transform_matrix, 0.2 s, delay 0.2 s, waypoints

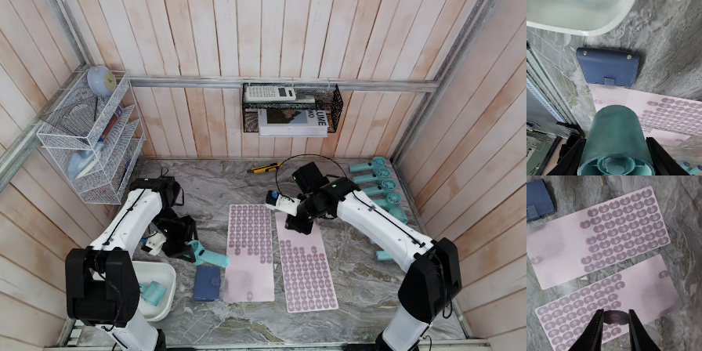R 330 -59 173, 19 37 -91, 94 -34 6, 28. L 255 222 147, -21 -39 -90, 97 0 -22, 54. Camera -93 48 896, 64 -3 -76, -2 -100 3
right matrix: 0.285 0.939 0.192 0.330 0.865 -0.338 0.371 -0.059 0.413 0.060 -0.909 0.173; gripper: 0.028
left matrix: -0.092 0.974 -0.205 0.255 0.921 0.005 -0.390 0.222 -0.379 -0.225 -0.898 0.147; gripper: 0.054

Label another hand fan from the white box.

right matrix: 0.307 0.917 0.256 0.301 0.800 -0.394 0.453 -0.045 0.516 0.066 -0.854 0.227; gripper: 0.025
left matrix: -0.148 0.939 -0.312 0.272 0.826 -0.056 -0.561 0.153 -0.544 -0.340 -0.767 0.140; gripper: 0.012
